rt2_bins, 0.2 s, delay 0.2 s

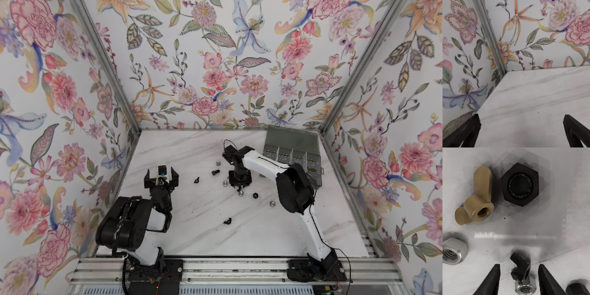R 356 -28 22, 0 -1 -100, 3 -100 1, 42. L 361 329 143, 96 29 -5, 27 -94 -23, 95. Camera -126 57 890, 64 0 -77, 0 -100 0

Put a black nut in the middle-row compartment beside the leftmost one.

0 128 128 128 128 128 128 140 128 128 128 128 128 128 0
